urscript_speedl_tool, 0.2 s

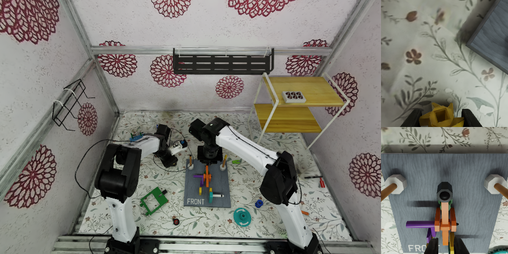R 73 710 390, -1 100 2, 100 2 -5, 19. L -101 807 455, 27 95 15, 51 0 -86, 39. Camera 833, -1 76 65, 100 1 0

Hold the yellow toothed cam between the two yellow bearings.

speedl(in_tool([0.000, 0.000, 0.000, 0.00, 0.00, 0.00]), a=5) # right
rq_move(206) # right
speedl(in_tool([-0.002, 0.002, 0.001, 0.00, 0.00, -0.02]), a=5) # left
rq_move(255) # left
